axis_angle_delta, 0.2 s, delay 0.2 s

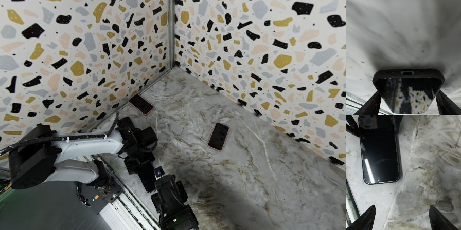R 155 66 67, 17 42 -89, 93 -36 1, 73. L 158 216 21, -7 -25 -97, 96 -28 1, 74. Camera 120 2 769, 38 35 -86, 67 -74 0

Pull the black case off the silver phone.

right position: -0.6 4.2 -2.0; rotation: 0.10 0.00 1.00 3.6; gripper: 7.2
left position: -0.3 -0.4 -3.0; rotation: -0.28 -0.50 -0.82 1.8; gripper: 6.0
